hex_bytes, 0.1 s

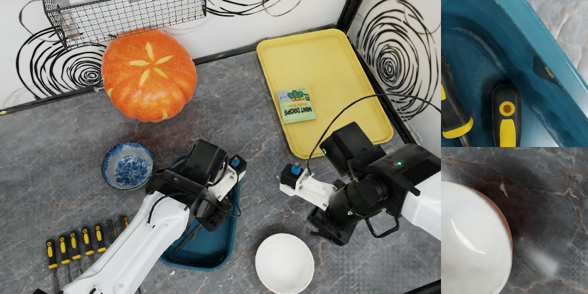R 177 633 134, -29 95 -11, 58 26 77, 26. L -15 716 193, 25 96 16, 72 -7 -69, 24. Camera 754, 0 90 43, 100 0 0

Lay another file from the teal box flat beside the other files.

800800800800800800B2C8017FA842800800800B99
